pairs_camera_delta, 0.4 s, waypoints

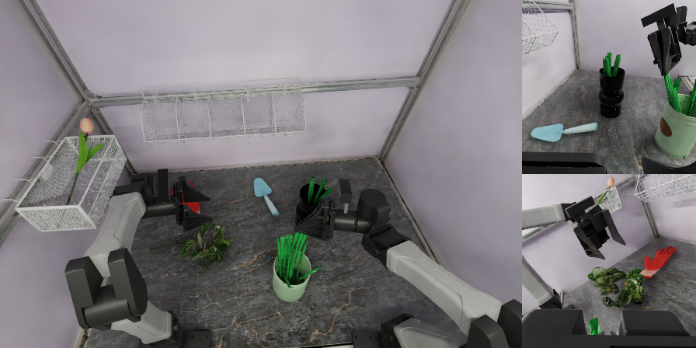R 105 154 694, -97 -7 22, 23 -36 90, 5. L -162 107 754, 95 -9 29, 27 71 -65, 74. Camera 858, -2 -66 -75

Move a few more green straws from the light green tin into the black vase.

R: position x=+8 y=-94 z=-78 rotation rx=+6.6 ry=+3.1 rz=-0.2 grip=-2 | L: position x=+0 y=+0 z=+0 rotation rx=-0.1 ry=-0.1 rz=+0.2 grip=-1
